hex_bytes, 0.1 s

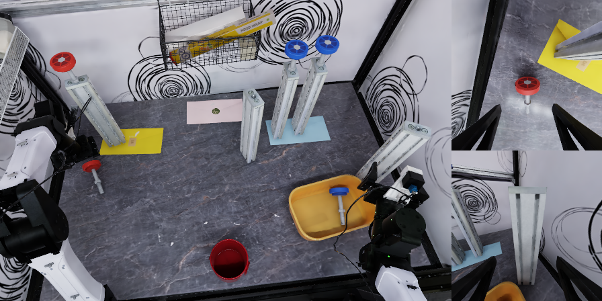R 417 652 305, 38 2 93, 93 0 -38, 91. L -458 763 410, -11 97 21, 89 0 46, 81. Camera 865, -1 87 50, 100 1 0

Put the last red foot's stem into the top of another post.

8068027FD800800800005800800800800800800230
